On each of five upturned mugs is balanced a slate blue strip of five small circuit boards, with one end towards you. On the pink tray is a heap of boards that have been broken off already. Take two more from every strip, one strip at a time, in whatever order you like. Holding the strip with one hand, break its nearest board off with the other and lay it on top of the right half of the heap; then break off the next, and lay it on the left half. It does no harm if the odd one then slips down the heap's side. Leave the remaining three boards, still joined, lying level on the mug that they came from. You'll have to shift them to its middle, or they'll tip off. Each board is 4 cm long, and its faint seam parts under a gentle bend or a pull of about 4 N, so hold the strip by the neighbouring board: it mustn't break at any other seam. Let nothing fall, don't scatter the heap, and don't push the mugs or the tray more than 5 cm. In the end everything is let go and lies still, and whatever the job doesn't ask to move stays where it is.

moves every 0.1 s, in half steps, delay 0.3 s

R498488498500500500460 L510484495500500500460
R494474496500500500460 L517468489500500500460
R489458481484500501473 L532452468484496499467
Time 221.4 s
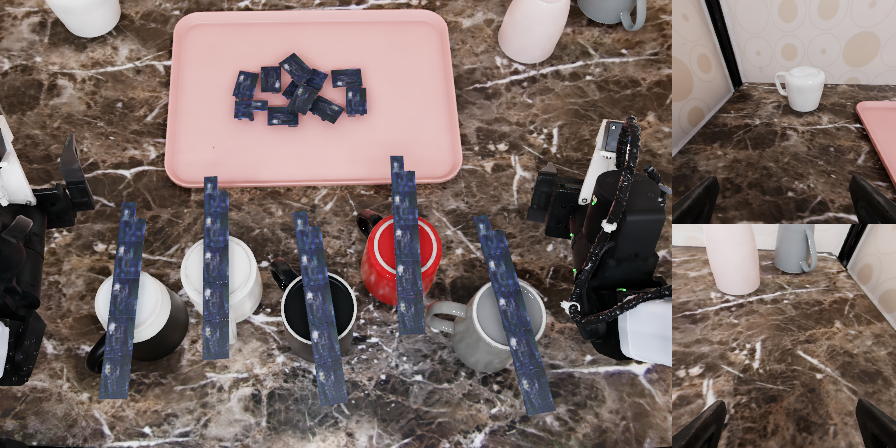C568 R584687344524548584597489479094 L418674346484519597599506515094

R486444467472502502493 L549446447466494500487
R476410459452500505500 L572450424458490498493
R471396450432500510500 L583472407452486499500
R452408425416502511500 L594522387446484501500
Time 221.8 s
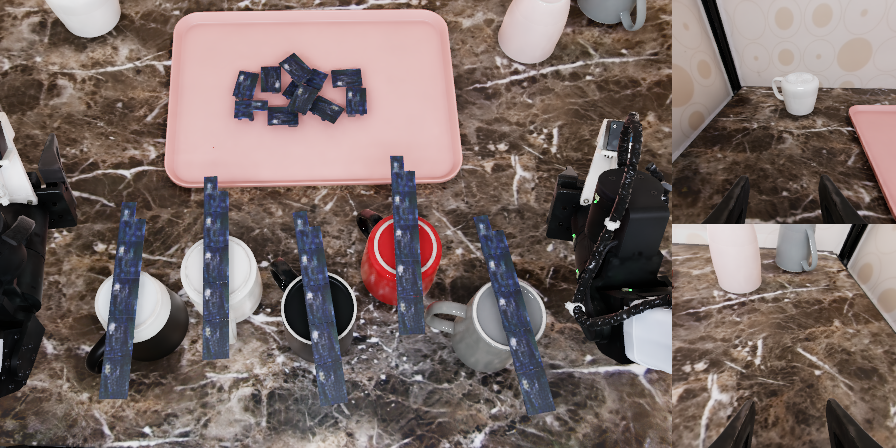C568 R583683342523550583597488480050 L422667344486519597599506513046

R434434396404502511500 L587544377448478505500
R404474365397500514500 L577544375454476507500
R391498350393502512500 L569528380464474504500
R387520344393504512500 L570512384470474502500
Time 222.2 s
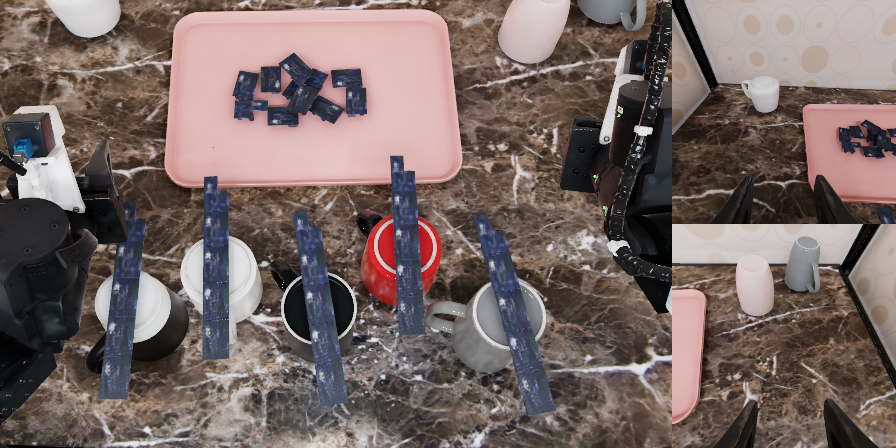C568 R576659343518563575598490484048 L445655332494532595600502506043

R393528344396506510500 L574504388472476502500
R391520352402506510500 L584500391474482501500
R386506360408504511500 L592496395476486501500
R390512388423500512500 L607500402476492501500
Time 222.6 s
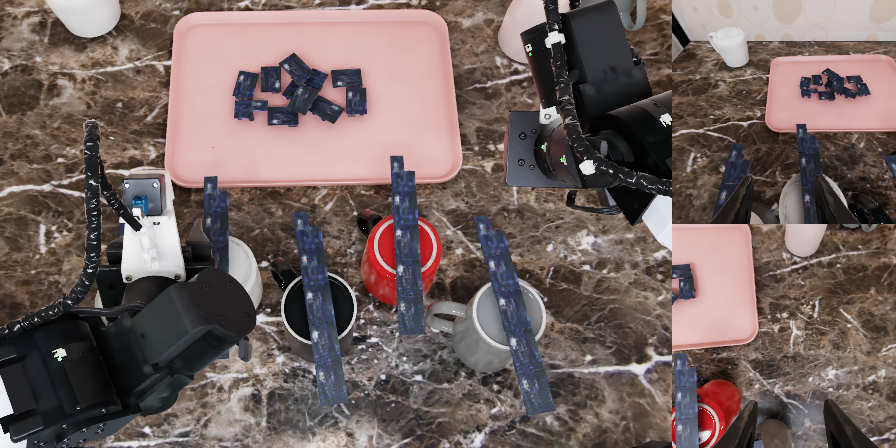C568 R554653331508590543600494494048 L468659313495552585600503503043

R399522412435498512500 L621506405474498501500
R432540434448500505500 L626516425476500501500
R453548455458502502500 L629522441480502503500
R478538463470502498500 L608526460488500505500
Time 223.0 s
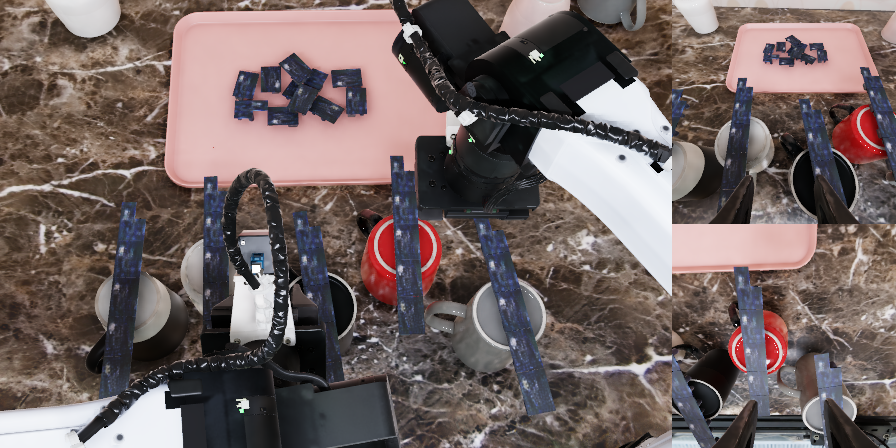C568 R533656317500600507600500500048 L493659297498563578600500502043

R492528464480502495500 L591528471494500508500
R498516468486500495500 L557522481499500510500
R502510472488500495500 L535516486501500510500
R505502480490502497500 L508504492501500510500
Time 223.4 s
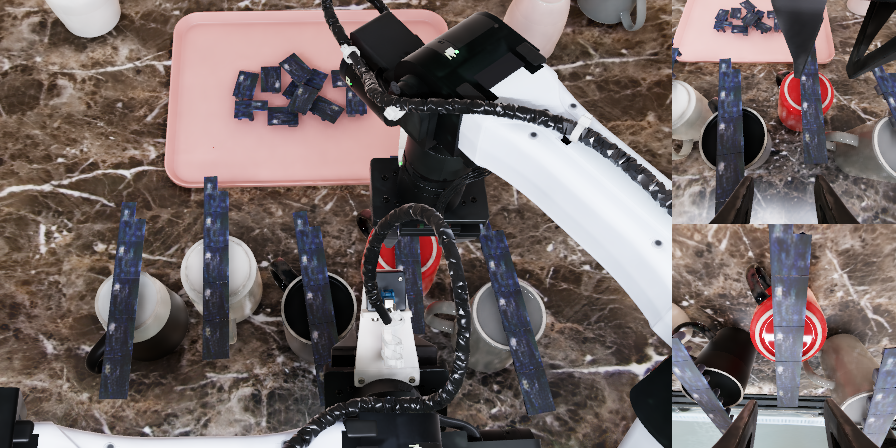C568 R525663312498599490600502501048 L517664288502569572600496500043

R507502482492502496500 L494498494501500510500
R507502482492502494500 L486496495501500510500
R509502481492502494500 L486496495503500510500
R509500483492502494500 L486496495503500510500
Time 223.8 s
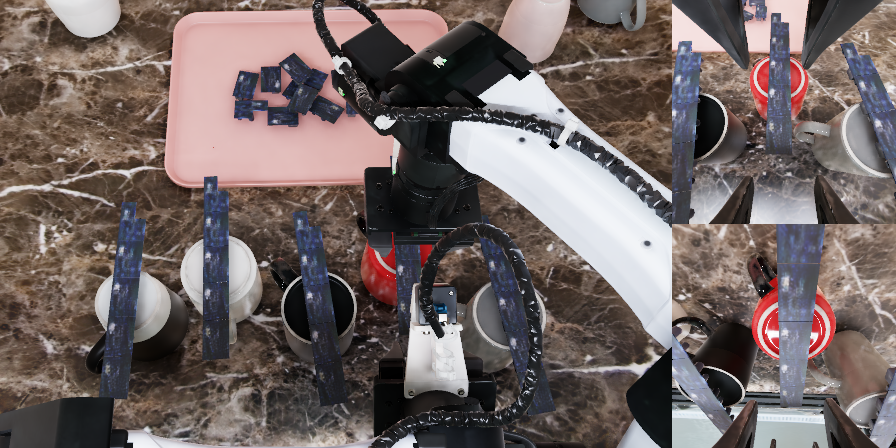C568 R524664311498599488600502501048 L526667287503570571600496500043

R507500486492500496500 L486496495503500510500
R505500490494500496500 L488496497503500510500
R504502494 L490498499502500508500
L492500502
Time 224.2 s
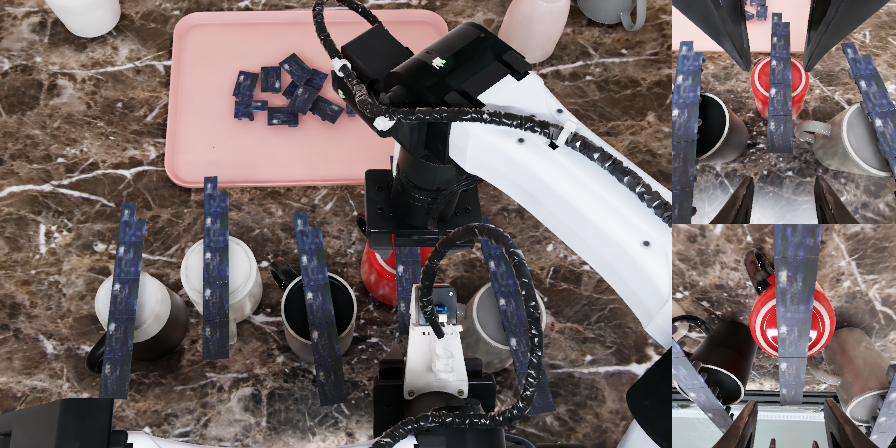C568 R525664310499599486600501500048 L525667286502570571600496500043

L496500502
hold
hold
hold
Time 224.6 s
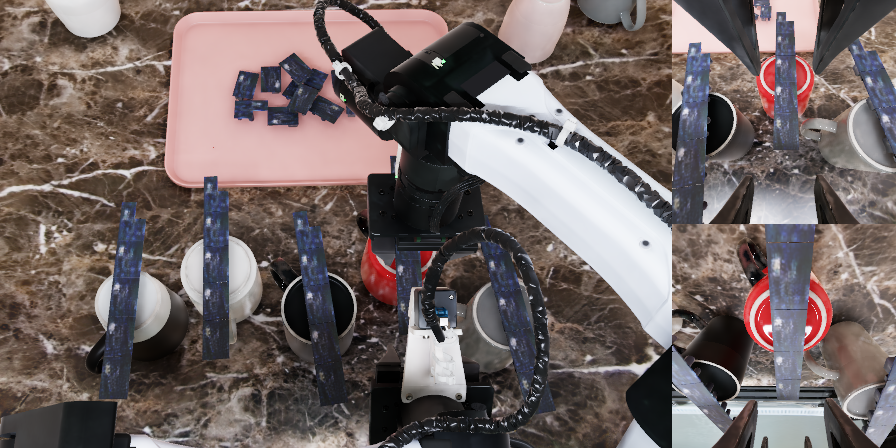C568 R525664308500599484600500500048 L524667286500570571600500500043

L502496502
L502496502
hold
hold
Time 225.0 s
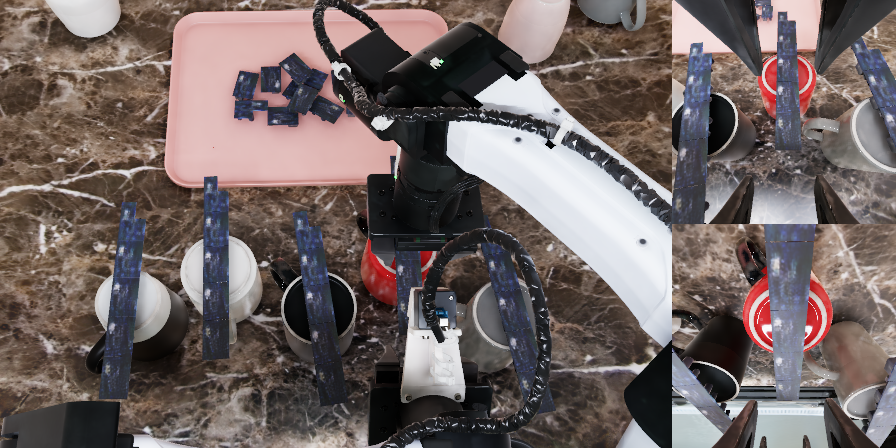C568 R525664308501599484600499500048 L524667286499570571600501500043

R498512500 L503510512500500498507
R498526500 L505522524500498498507
R494542504504500502500 L512534535500500496505
R489548513508500506500 L516544543500502496500
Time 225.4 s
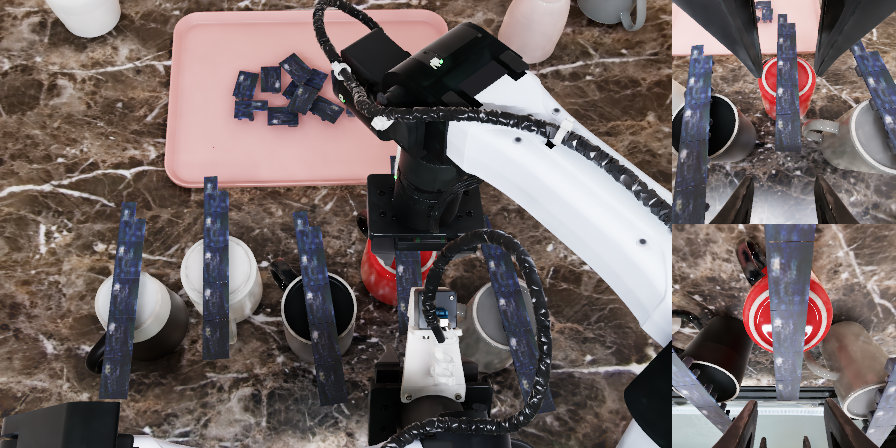C568 R525665308501599484600499500048 L524667286499570572600501500044

R489542517508500508500 L511548547
R489536515508500506500 L508544542
R494528508506500504500 L500538534500502502500
R498524502502500502500 L496534530498502504500
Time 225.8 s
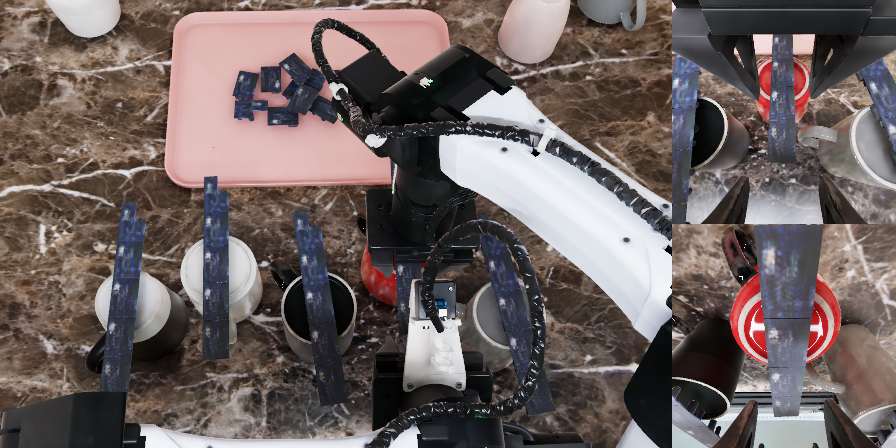C568 R526671307502598482600498500048 L525670290501569572600498501049

R500516502 L495526522
R498508504 L495522514
R496504506 L496518508
R498502504 L496516506
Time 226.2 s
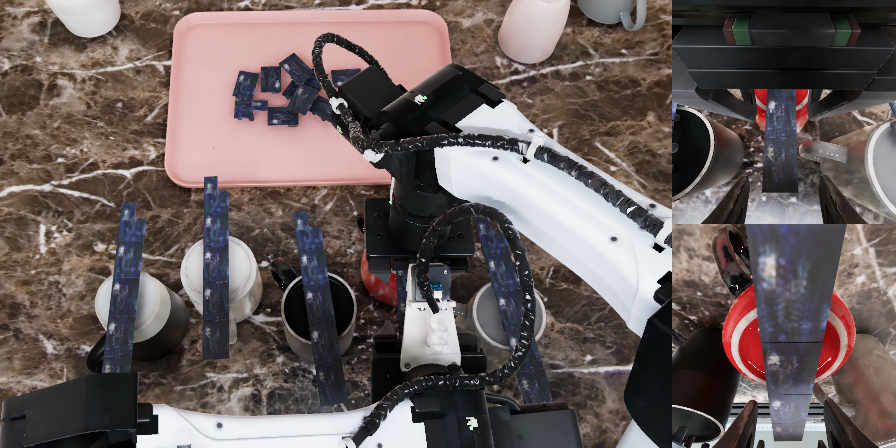C568 R526676307501598483600499501048 L525674294501569572600498501049

R498502504 L494516506
L494516506
L494514504
L498508504
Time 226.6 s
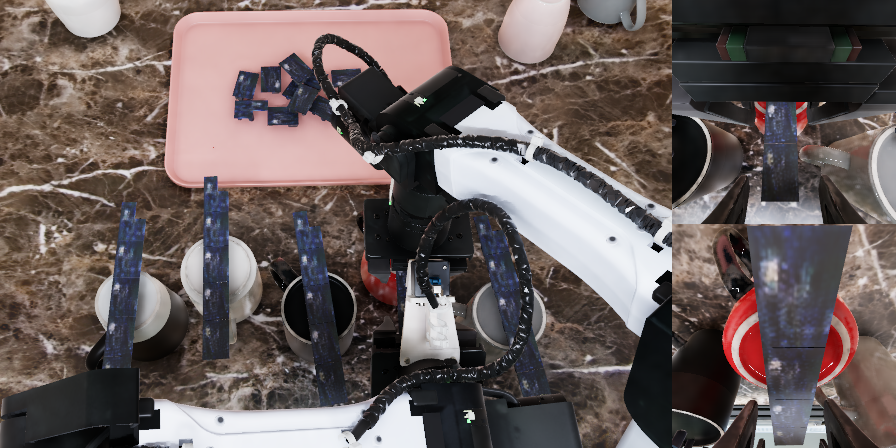C568 R525676308501599483600499500048 L525675295501569572600498501049

L500506500
L500504498
L500504498
L500504498
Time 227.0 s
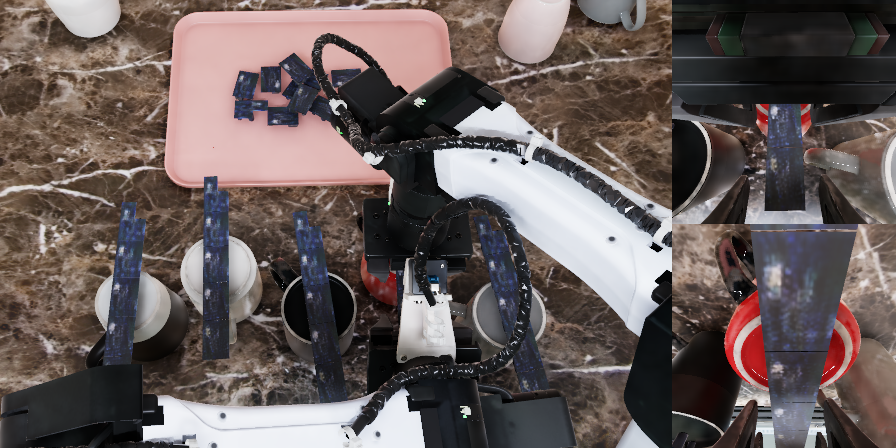C568 R525676308500599484600500500048 L525676296500569572600500500049

hold
hold
hold
hold
hold
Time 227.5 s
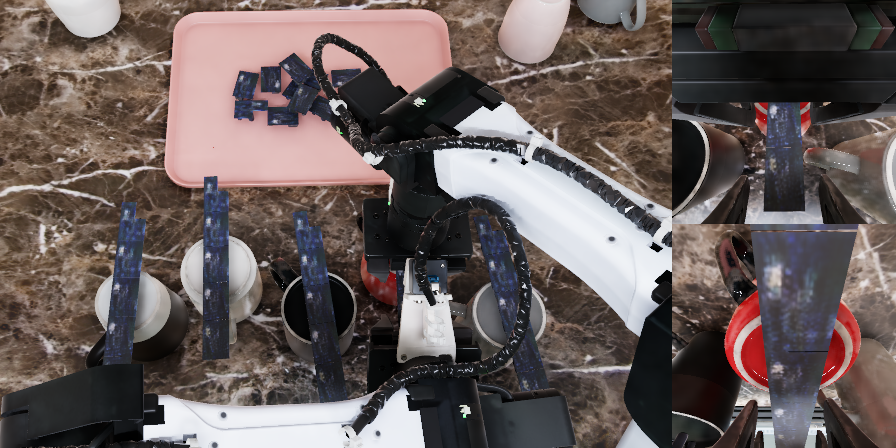C568 R525676308500599484600500500048 L525677296500570572600500500049

R500500500500500500460 L500498500500498500460
R500500500500500500460 L500498500502498500460
R500500500500500500471 L500498500502498500469
R500498500500500502475 L500496500502500500475
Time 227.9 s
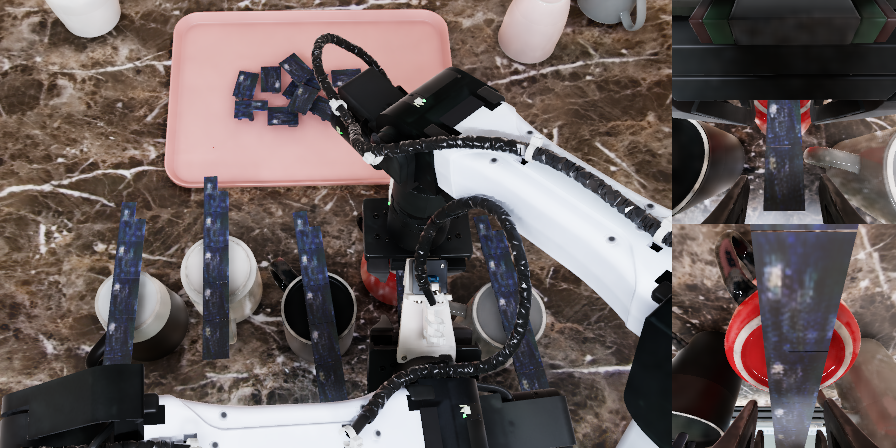C568 R525676308500599484600500500039 L525677296500570571600500500040

R500498500500500500475 L500496500502500500475
R498498500500500500475 L500498500502500500475
R498492500 L500492498512500499490
R500486500 L500486496520500501490
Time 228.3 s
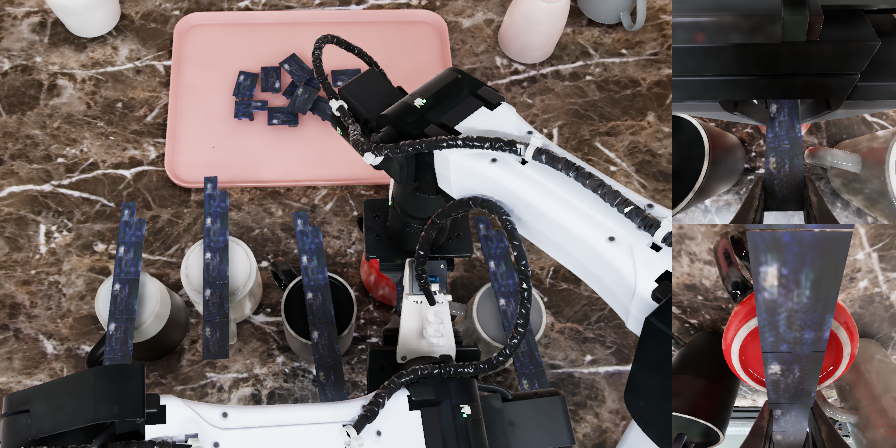C568 R525677308501599484600499501025 L525677296500570571600500500025

R500484500 L498472502544496498490
R500482500 L496458508564492492490
R498482502 L492462498568494496490
R498484504 L490468493566496498490
R500486504 L480462471542498504490
R498484506 L471456450519500509490
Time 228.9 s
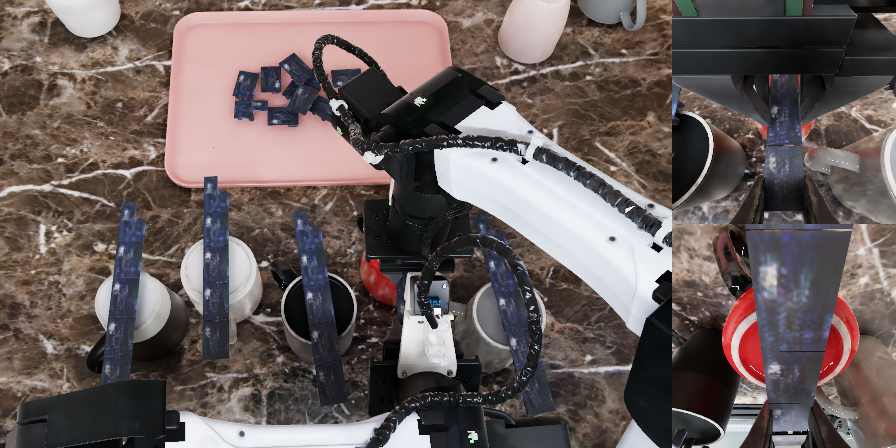C568 R525676307501598483600500501025 L524676295498559581600500502025

R500480502 L453440445496506508490
R502478498 L443432449480512503490
R502478492 L407422481462520500490
R499478486504502500490 L384406509450528497490
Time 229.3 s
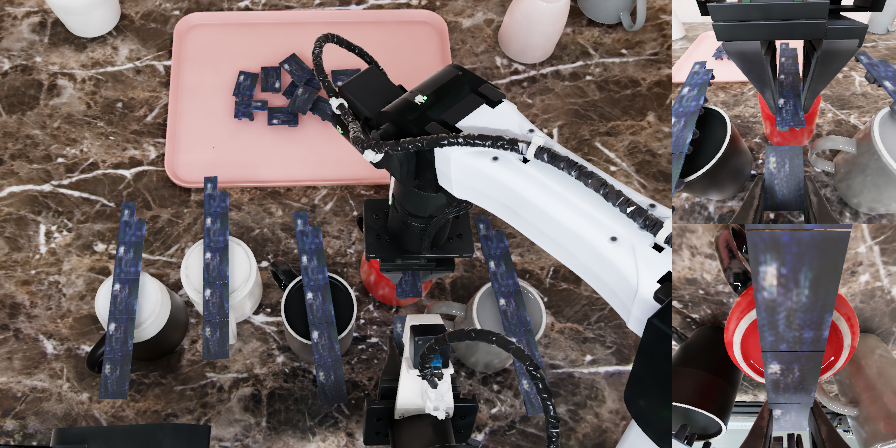C568 R525675307500598482600500501025 L523675289497545589600503501026

R497478480504504502490 L387416560452530493490
R497480474506504504490 L404438606457530490490
R500488466504502502490 L434478636468530494490
R498496464506500502490 L458500647474536495490
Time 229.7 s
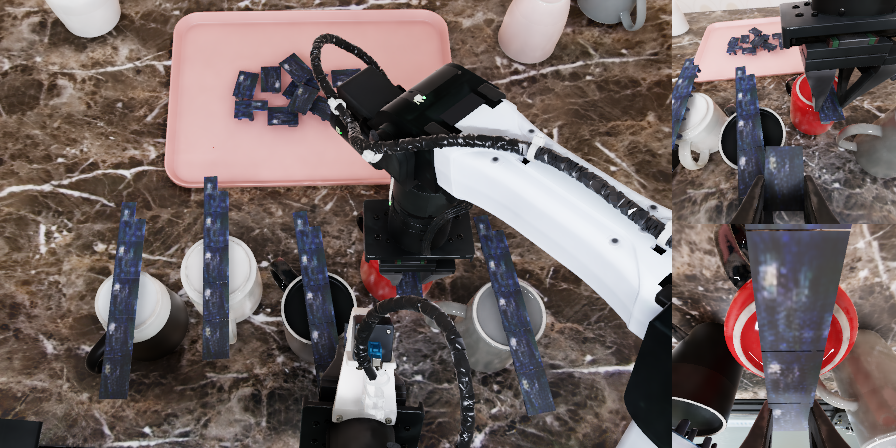C568 R525674306501598482600499500025 L507664288503559581600503494026

R497506474506500504490 L490508651478542493490
R497514484506500504490 L511504656481546489490
R500516492504502502490 L537504658485550485490
R500516496502500502490 L559508663487552483490
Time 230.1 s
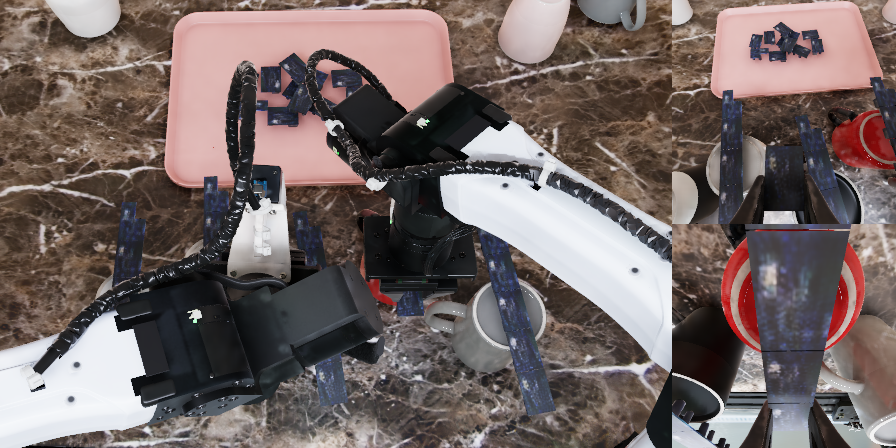C568 R525673301501599483600499501025 L488660312504573568600501494026

R500508498 L576504668493550480490
L580496674499544480490
L582490682517526485490
L579490688530510490490
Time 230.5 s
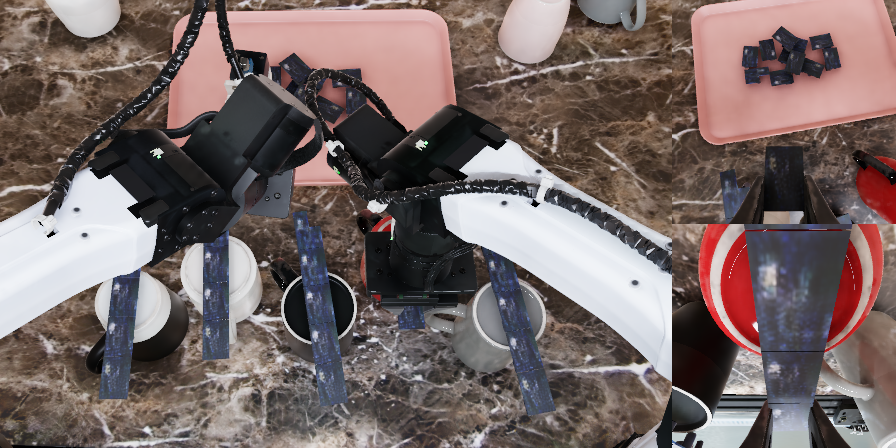C568 R525676299501598483600499500025 L485667339511583555599498483026

L591504661542494496490
L604512640550484497490
L599532589542488500490
L597542551532494496490
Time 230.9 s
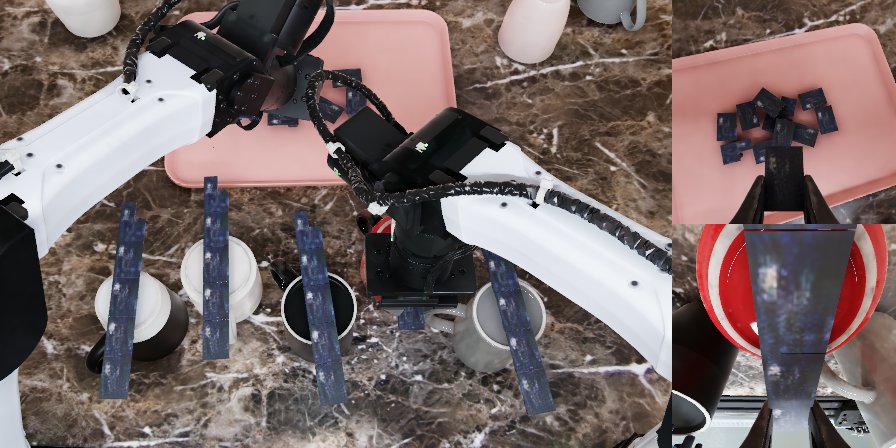C568 R525677299501599483600499500025 L494673369518582555597495477026

L562532527522496495490
L534514526518496493490
L520484527518496491490
L517468525517498489490
